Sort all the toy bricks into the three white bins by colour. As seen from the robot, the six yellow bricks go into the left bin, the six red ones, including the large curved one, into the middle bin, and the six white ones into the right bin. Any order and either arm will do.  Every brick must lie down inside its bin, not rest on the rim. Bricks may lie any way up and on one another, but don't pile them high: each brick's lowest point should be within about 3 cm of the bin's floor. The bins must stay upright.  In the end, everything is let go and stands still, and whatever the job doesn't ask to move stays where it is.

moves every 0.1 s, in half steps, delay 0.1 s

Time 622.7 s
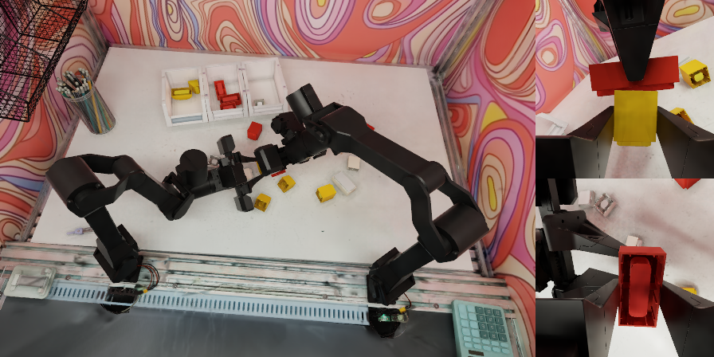C562 R507675353449585514576537553028 L503679355589516542530549418027

R516472497 L486500495
R526460496 L460502481
R527454492 L438502471
R516468495 L456504477
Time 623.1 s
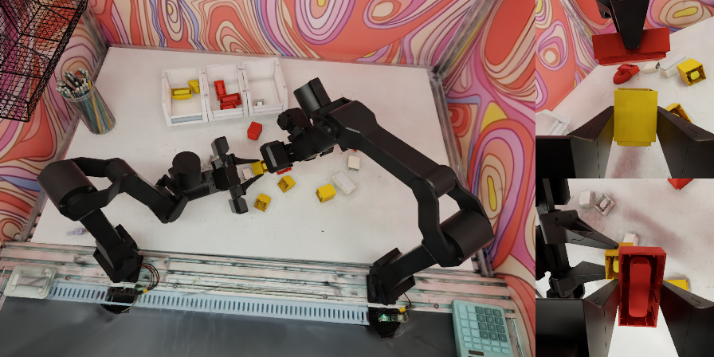C562 R511669352450585514577537552028 L498679353589516543531549418027

R504488498 L487502493
hold
hold
hold
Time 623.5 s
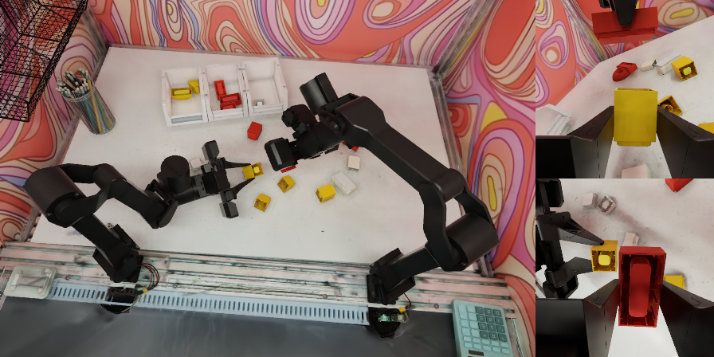C562 R512667351449585514577537552028 L494679351589515542530549418027

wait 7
R510508499499502490490
R518514497499502482490
R546526493501504458490 L498484504
R567536487503506436490 L501466508500498502490
R559524489504504446490 L506454556499488514490
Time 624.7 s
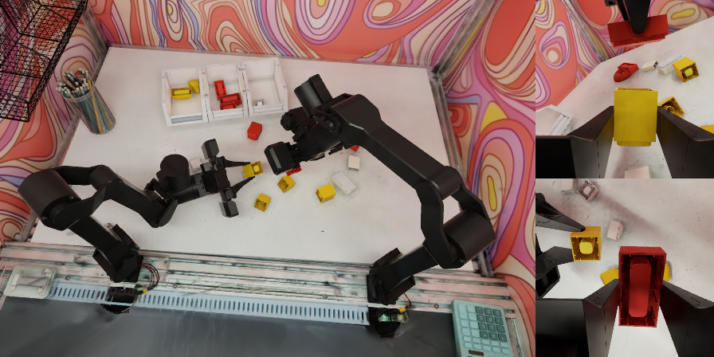C562 R518670350467593515583521551028 L494677352589516543531549418027

R540512493501502466490 L513450597496482524490
R516502499501500488490 L502468638494474533490
R504502500 L492494653491472539490
L472506655489472543490
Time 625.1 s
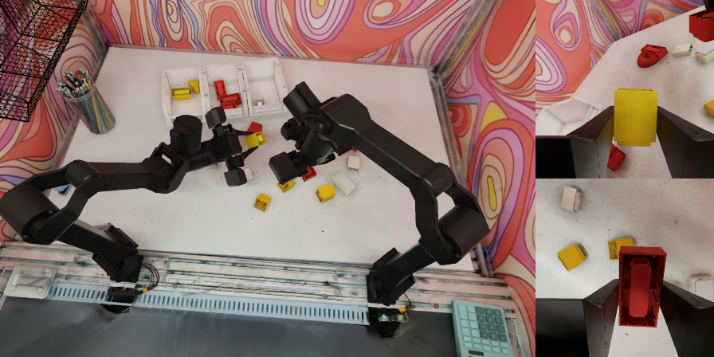C562 R525673349489598516586502551028 L496670368581529551532551420027

L461506645487474543490
L444506631485476541490
L433504619483478541490
L418504603479480542490
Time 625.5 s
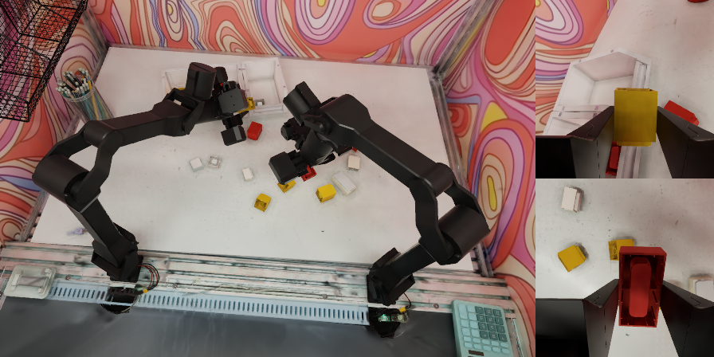C562 R525673349488598516586502551028 L487673400555558560530553421027

L407502591477482542490
L393502572475486542490
L388500559473488540490
L383498539471490538490
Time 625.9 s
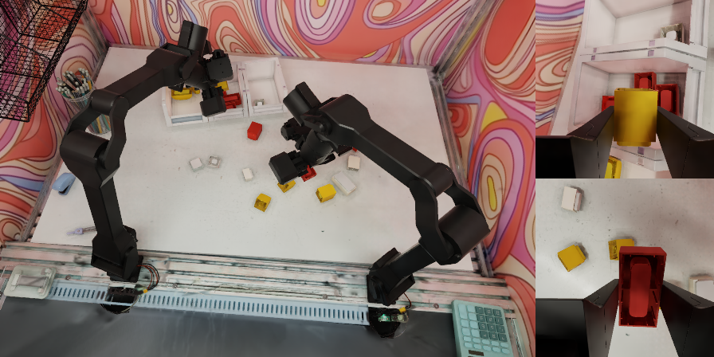C562 R525673349488598516586502551027 L467673418528580553524548415027

L378496525469492536490
L386506507466494533490
L395518494466496529490
L437522491477498518490
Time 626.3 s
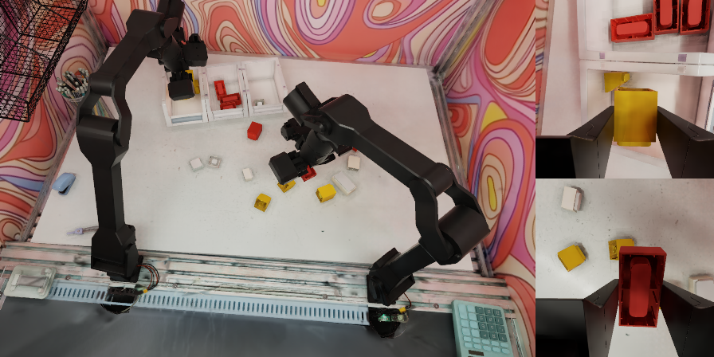C562 R525673349488598516586502551027 L444673422505594535518533407027

L471522494486498507490
L492512499
L496502500
hold
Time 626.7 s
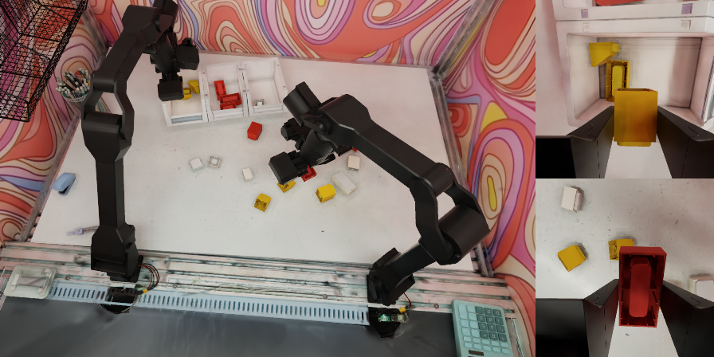C562 R525673349488598516586502551027 L438677421499597526517526405027

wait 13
R495502508496510500490 L500534500500500502490
R487504517494520500490 L498568502500500506490
R467516543486550503490 L498582502498500506490
R451530566480574504490 L498576500
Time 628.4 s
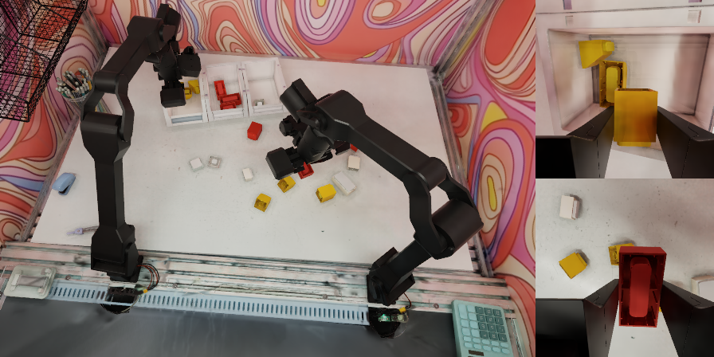C562 R523673352490598515591504542027 L437685421498597526517526405027

R444550576478592502490 L500552500500500504490
R442562577480596500490 L500536500
R449588566482590497490 L500516500500500502514
R456608557484582497490 L500506500500500500513
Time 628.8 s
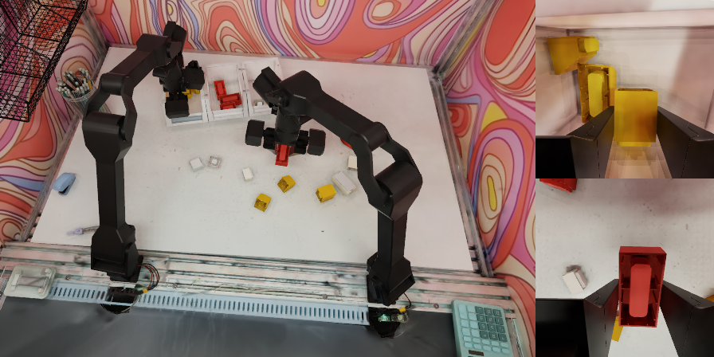C562 R513682364496600506599505488027 L437694421495596526516526405027

R473588536490550497490 L500502500500500500512
R485556519496526498490
R494524504500508500516
R498512502500502500516
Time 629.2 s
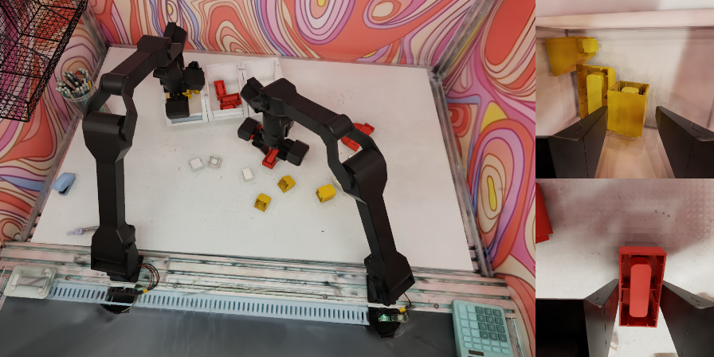C562 R507700372500600500587500451028 L437695421495596526516527405039

R500504500498500500516
hold
hold
hold
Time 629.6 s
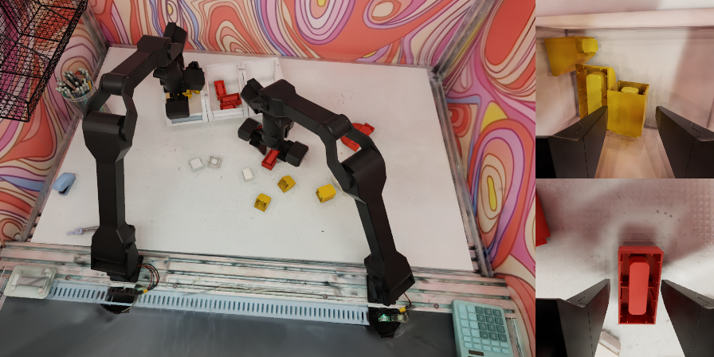C562 R507700372500600500587500450043 L437695421495596526516527405039

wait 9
R504486502 L502484498
R510474505 L504470498502500500500
R544470527502504500500 L529436492508492493510
R576470546502506500500 L557412488511484489510
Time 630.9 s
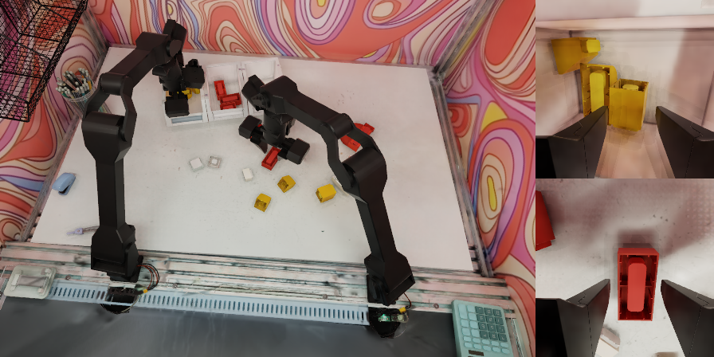C562 R509698373500600499586500450043 L438691420495596527517527405041

R607480560502508500500 L596412475513476483505
R623486559500508498500 L618426463510470477500
R632490550500508498500 L624470448506466475500
R636488544500508498500 L622504443502466474500
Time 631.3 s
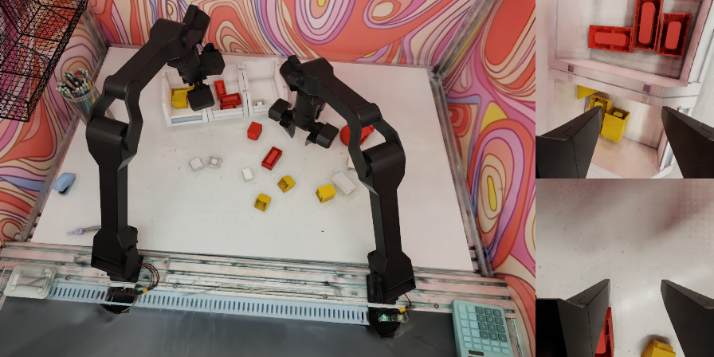C562 R530694385500600500584500445043 L458676414501594534536531412049

R639490532498510498500 L617528433500468474500
R636490526500510500500 L613528429498468474500
R632490516500508500500 L606530418496468474500
R627488508500506500500 L600528414496468474500
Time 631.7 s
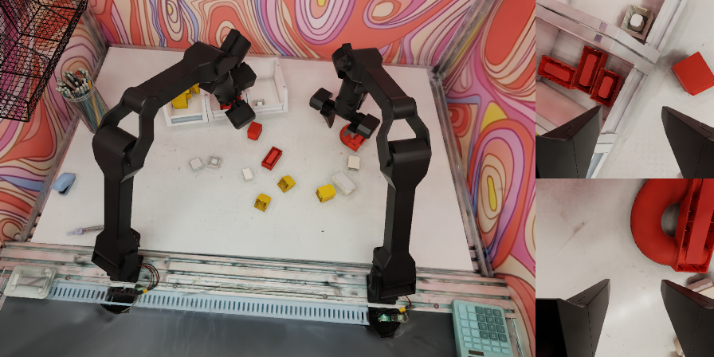C562 R557692391500600499580500440043 L481681401509593535560523423049

R587492503 L591528407496468474500
R548496500502504498500 L585530403494468474500
R514498499 L575528404492470475500
R504498500 L563528407490472477500
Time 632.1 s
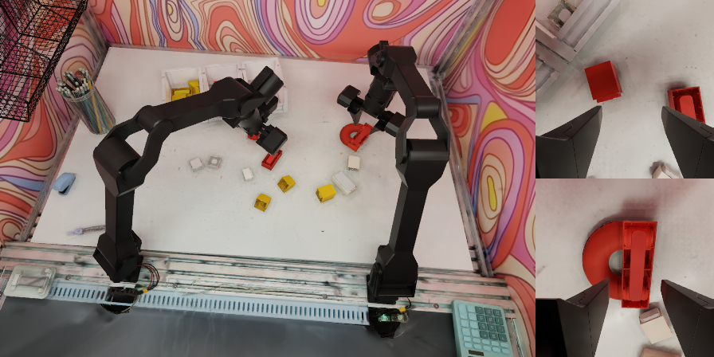C562 R572691392500600499578500438043 L499687382516592535578509439049

L539516437495480484500
L521508464497488490500
L505500490
L502500496
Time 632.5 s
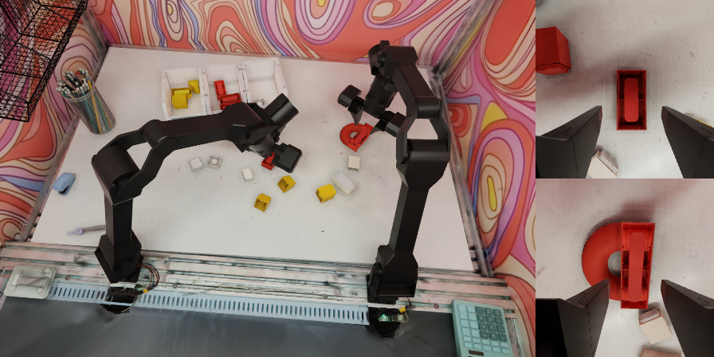C562 R573690392500600500578500437043 L506690370521592534586500449049

hold
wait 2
R502526500 L505524508
R502552502 L509546515
R502558500 L507554516
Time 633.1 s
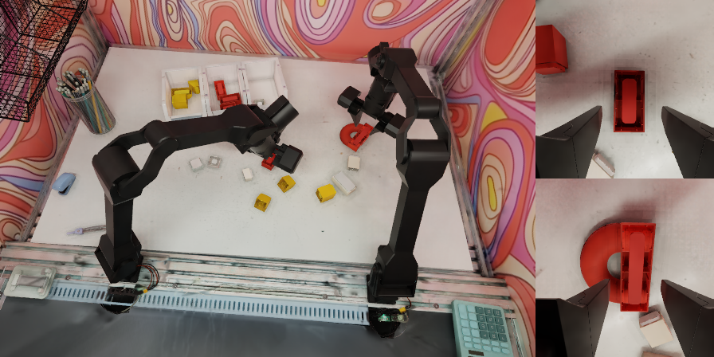C562 R573692392500600500578500437043 L506691370521591534586499449049

R502548500 L507544510
R500526500500500502460 L505522508500502500460
R498512500498500502460 L502510502500502500460
R498502500500500500471 L500502502500500500466
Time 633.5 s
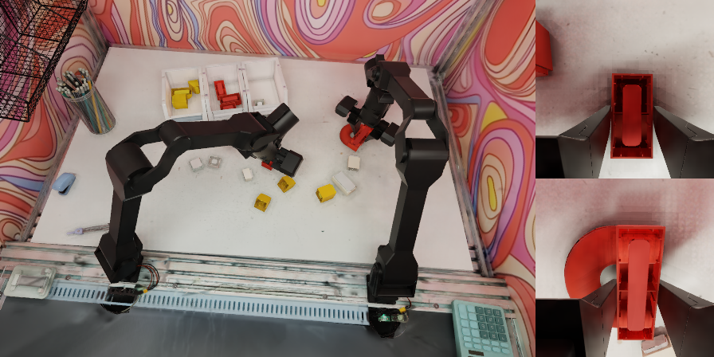C562 R573701392500600500578500437029 L507700373521592534586499449030

R498502500500500500473 L500502500500500502473
R500502498498500500473 L500502500500500500473
R500500498500500500473 L500502500500500500473
hold
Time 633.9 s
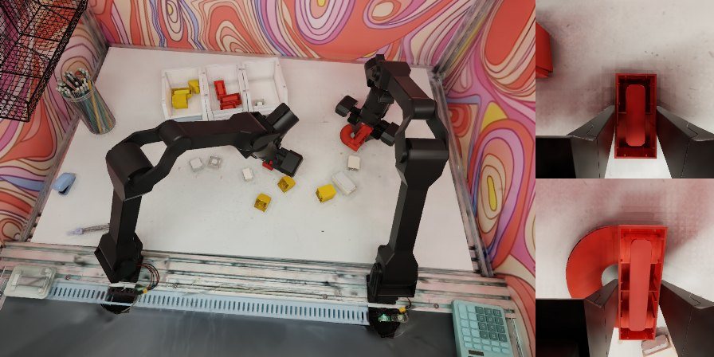C562 R573701392500600500578500437027 L507700373521592534586499449027

hold
hold
hold
L500482502
L498468504
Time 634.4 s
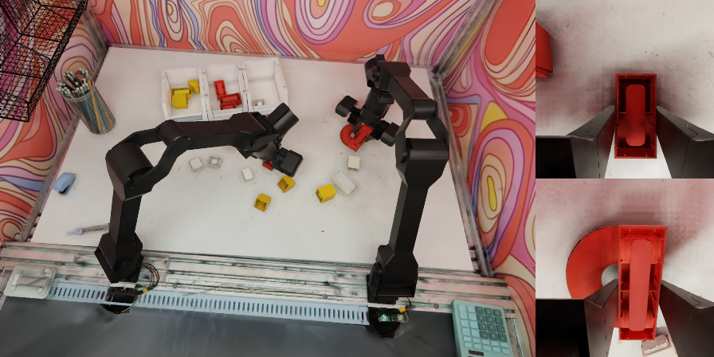C562 R573701392500600500578500437027 L507700373521592534586499449027

L490424533502490498490
L485390561506482496490
L471396596510472495490
L461420617512466493490
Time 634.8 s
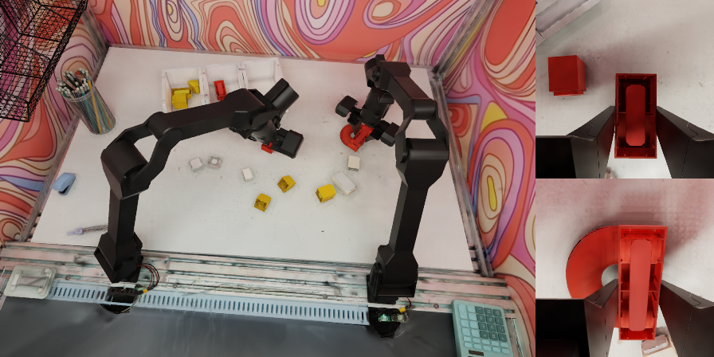C562 R573701392500600500578500437027 L505685381519591537590499456027

L447456624512462495490
L439474623512462495490
L431486618512462495490
L425486616512464493490
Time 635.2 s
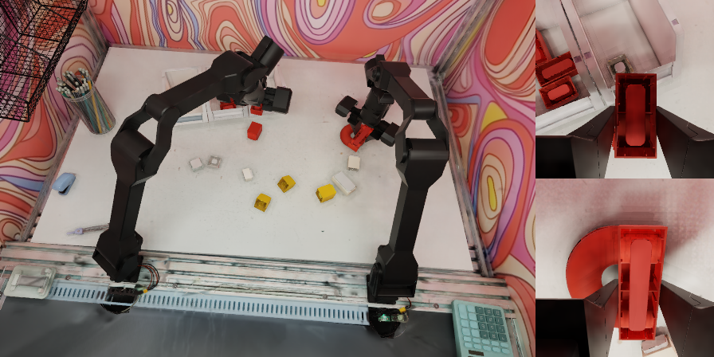C562 R573701392500600500578500437027 L495677406511587549598499480027

L414486611512464495490
L406486607512462495490
L409500591510466497490
L414512577506470498490
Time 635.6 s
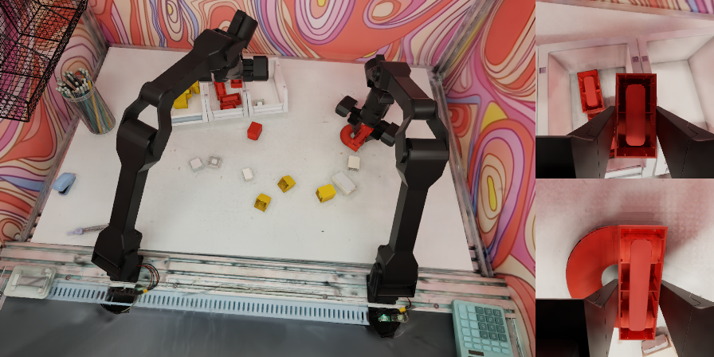C562 R573701392500600500578500437027 L478675427500582557600496505027

L445520546502482500490
L476518522500490500490
L496510506
hold
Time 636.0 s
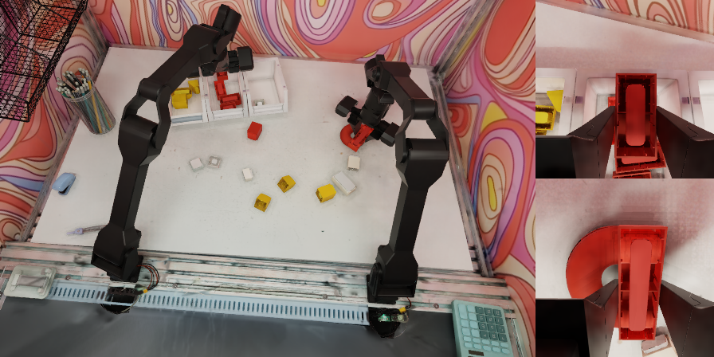C562 R573701392500600500578500437027 L468679436494582557599496516027

hold
hold
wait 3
L500520500496500500490
L500542500492500503490
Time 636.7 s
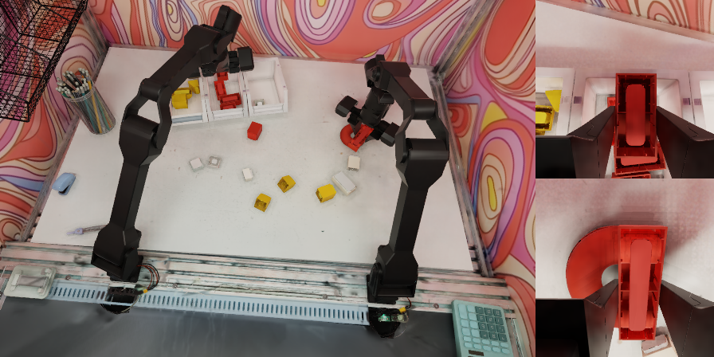C562 R573701392500600500578500437027 L468679436493582557598496517027

L498554500492500503490
L500552500492500503490
L500538500494500502490
L502524500
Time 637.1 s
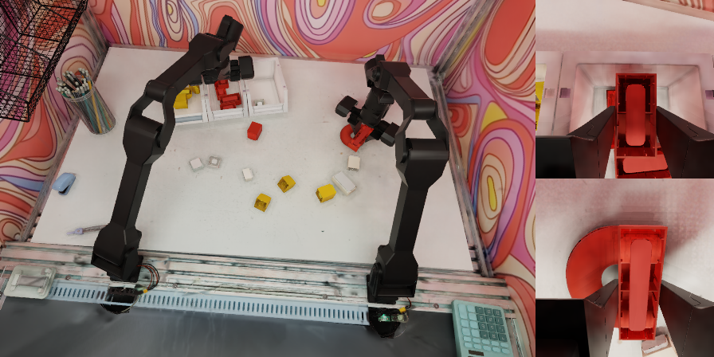C562 R573701392500600500578500437027 L468688436492584553599498517027

L500510498498500500514
L500506500498500500513
L500504498498502500512
hold
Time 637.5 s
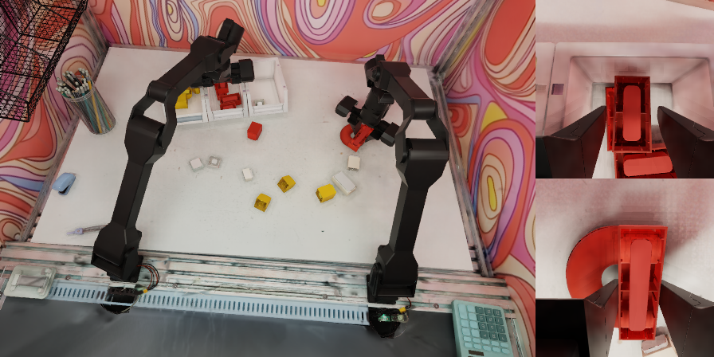C562 R573701392500600500578500437027 L468691436492585552599499517041

hold
hold
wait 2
R496482500 L500480496502502500500
R492466499 L497460492504504500500
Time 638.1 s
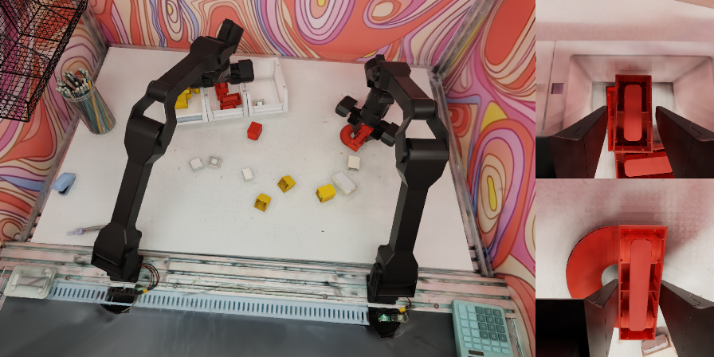C562 R573701392500600500578500437027 L468691436492585551599499517039

R452450500 L485442461498526506510
R417444496 L476442428489548515510
R381468487 L468466394479566520506
R368488480 L465488376473574520500
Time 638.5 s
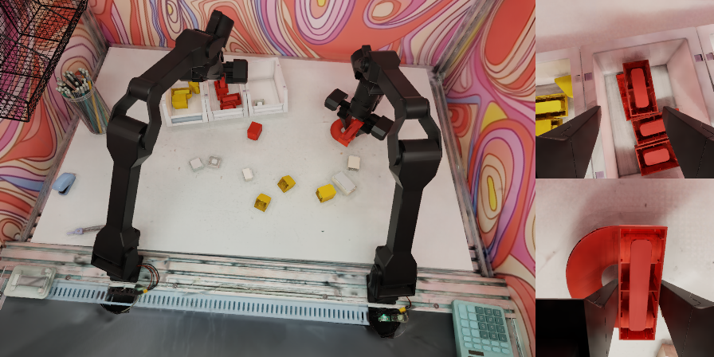C562 R561693391500600499578499437027 L465680426499587549600505494050

R363504468500500502490 L463504360473578518500
R365504462 L465506352475580514500
R381520459 L466512346479578508500
R395536458 L468518342480578504500
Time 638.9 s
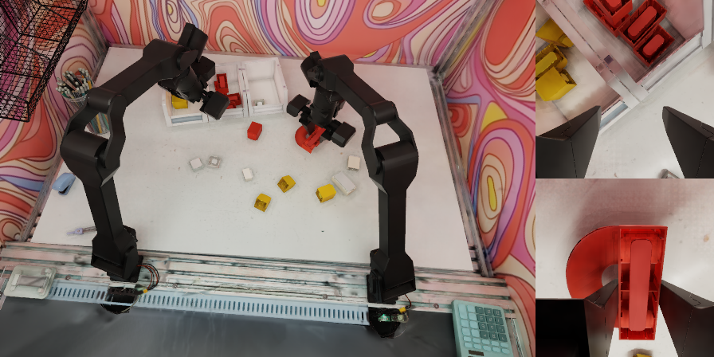C562 R535694384501600499578499437027 L457679398511595530581508443050

R438538471 L475540349486572499500
R471528486 L479558361490566497500
R492512499500500502517 L487556413494542496500
R498504502500500502517 L495540458498520498500
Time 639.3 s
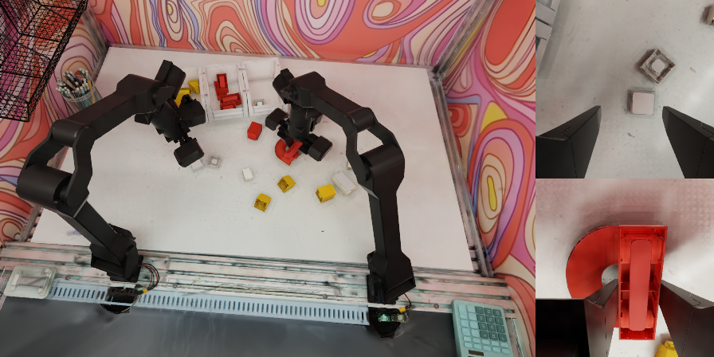C562 R524700379501600499578499437027 L452687370523597512546500411050

R498498502500500502516 L497518488
L500506496
hold
hold
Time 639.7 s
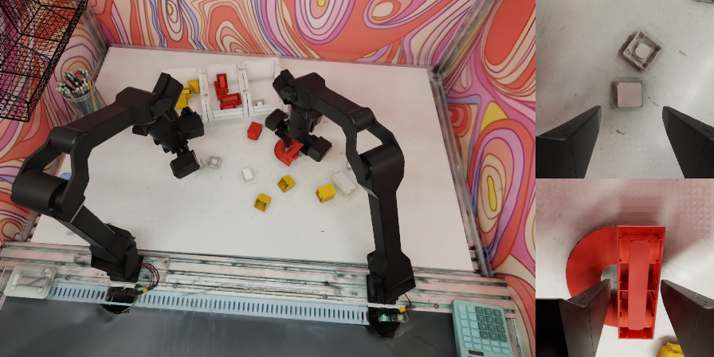C562 R524701379500600499578499437042 L452690366524596510542499409050

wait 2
L504520504
L508542503500498500500
L510552503
L508548503
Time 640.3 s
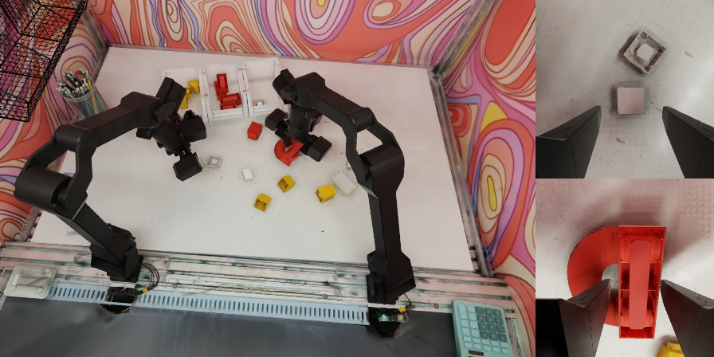C562 R524701379500600499578500437042 L453695367524596511542499409050

L506538504
L504528502
L504514502500498498460
L500508498498498500460
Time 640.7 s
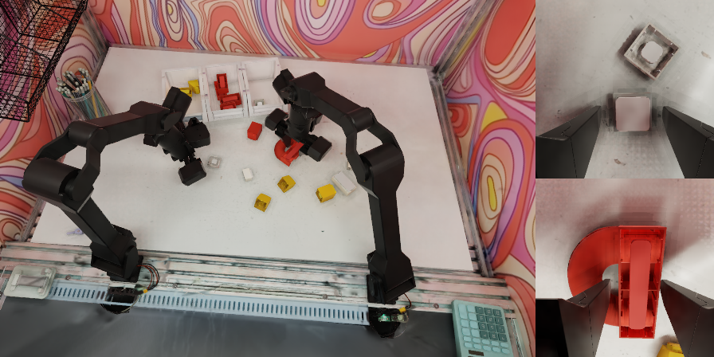C562 R524701379500600499578500437042 L454702368524596511543500410043

L500502498500500500465
L500500500500500500473
L500502498498500500474
L500500502500500500474
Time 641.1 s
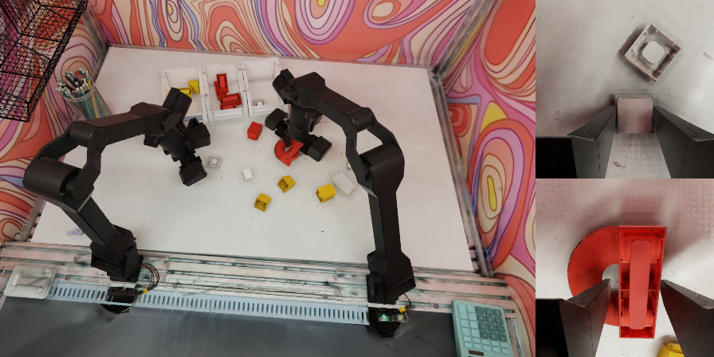C562 R524701379500600499578500437042 L454702368525596511543499410026

hold
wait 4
R504488500502498500500 L502482504
R506474498502494500500 L504464506
R531458490504474506500 L525432544508504499490
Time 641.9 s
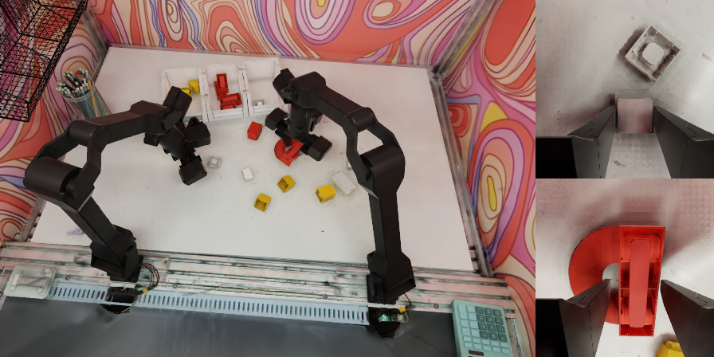C562 R524699379500600500578500438042 L454700368524596510543499410026

R555450484509456509500 L544412579514506499490
R574458470517436511500 L566422609518508497490
R579466460523426510500 L577446618520510496490
R580480446525422506500 L585462618520510496490
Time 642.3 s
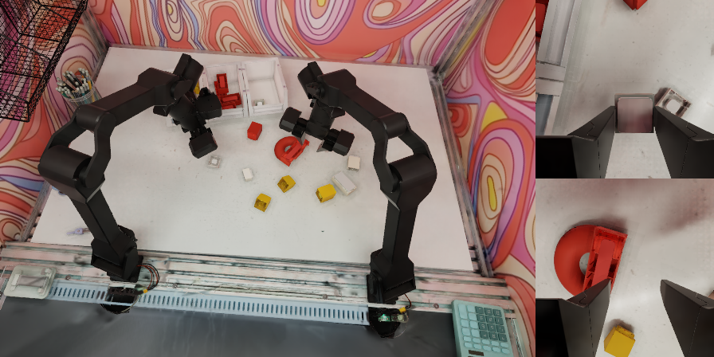C562 R535690374491599506594510467042 L464687384526595518539506408026

R576486444528422504500 L587466612520510496490
R569496435534422497500 L588472604520510494490
R565502433538424495500 L592476597520508494490
R555514432535430491500 L588482582520508494490
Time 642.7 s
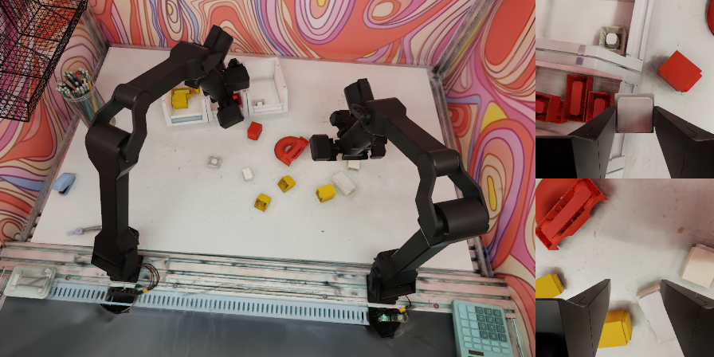C562 R550687363481596520596514523042 L482682407531591528533517407026

R547520436535434489500 L582486572518508495490
R527514458525456490500 L556492546512506497490
R514510475514476493500 L530494524508502499490
R503502490506492498500 L511496509
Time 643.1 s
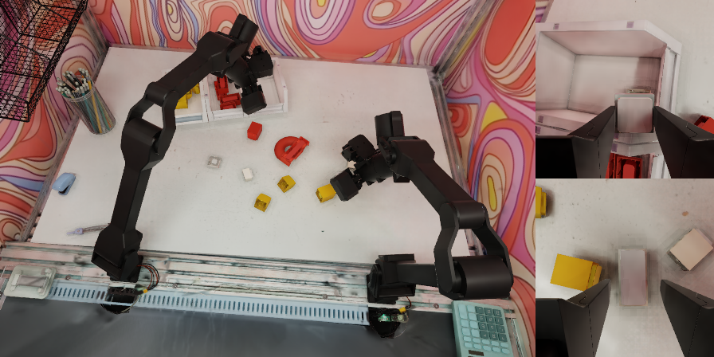C562 R558690352476592531580501559042 L496681418535587535529525408026

R502502496 L504496504
hold
L500496502
hold
